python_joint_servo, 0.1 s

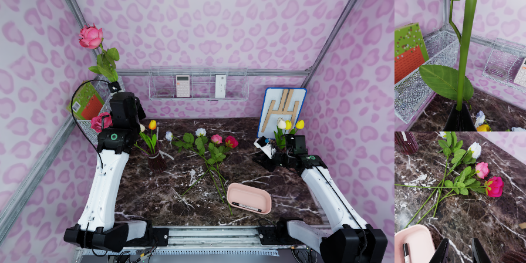R joints -1 65 55 -43 -36 -38, 286 -206 213, 48 58 -66, 76 -65 -1, 26. L joints -7 76 98 -40 -29 -14, 381 338 457, 88 38 -29, 42 -91 8, 4. Camera -103 68 885, 63 0 -77, -1 -100 -1
right.servo_j([-0.014, 1.142, 0.960, -0.746, -0.634, -0.662])
right.gripper.move(0.026)
left.servo_j([-0.118, 1.334, 1.718, -0.707, -0.502, -0.246])
left.gripper.move(0.004)

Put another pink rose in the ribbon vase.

right.gripper.move(0.027)
left.servo_j([-0.111, 1.338, 1.719, -0.685, -0.494, -0.241])
left.gripper.move(0.000)
